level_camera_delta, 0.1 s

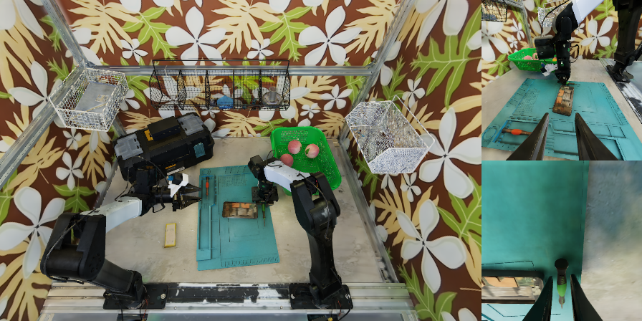R 94 868 458, 0 100 -6, 100 0 2, 21. L -159 727 429, 96 23 17, 17 -1 -98, 38. Camera 886, 0 78 63, 100 0 0

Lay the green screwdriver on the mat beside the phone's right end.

R500486499500500500506 L500500500500500500501
